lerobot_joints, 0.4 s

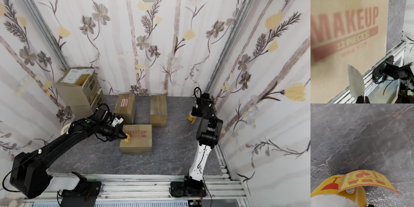R joints -18 128 107 -49 -4 -6, 499 -444 71, 35 -3 -94, -18 -98 -3, 19. L joints -23 79 61 -44 45 -36, 235 72 188, 0 -77 -64, -3 -64 77, 0. Camera -111 -86 883, 67 -2 -75, 0 -100 3
{"right_j1.pos": -17.6, "right_j2.pos": 127.7, "right_j3.pos": 107.1, "right_j4.pos": -48.8, "right_j5.pos": -4.1, "right_j6.pos": -6.2, "right_grip.pos": 20, "left_j1.pos": -23.3, "left_j2.pos": 79.0, "left_j3.pos": 61.0, "left_j4.pos": -44.2, "left_j5.pos": 45.2, "left_j6.pos": -35.6, "left_grip.pos": 0}

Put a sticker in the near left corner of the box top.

{"right_j1.pos": -17.7, "right_j2.pos": 128.6, "right_j3.pos": 105.1, "right_j4.pos": -43.1, "right_j5.pos": -2.7, "right_j6.pos": -5.4, "right_grip.pos": 0, "left_j1.pos": -22.6, "left_j2.pos": 78.6, "left_j3.pos": 58.4, "left_j4.pos": -42.8, "left_j5.pos": 45.0, "left_j6.pos": -36.6, "left_grip.pos": 0}
